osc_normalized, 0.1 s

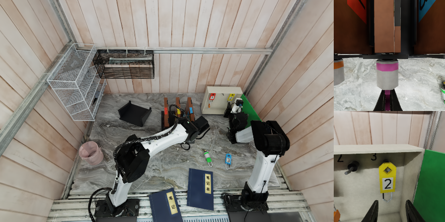R 516 -352 150, 98 -21 1, -21 -98 1, 40. L 301 -11 131, 43 7 -90, 1 -100 -8, 5. Camera -106 90 878, 62 -3 -78, -4 -100 1

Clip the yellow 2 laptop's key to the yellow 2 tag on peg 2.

[0.000, 0.000, 0.000, 0.000, 0.000, 0.000, 0.15, -0.012, 0.005, 0.000, 0.000, 0.000, 0.000, 1.00]
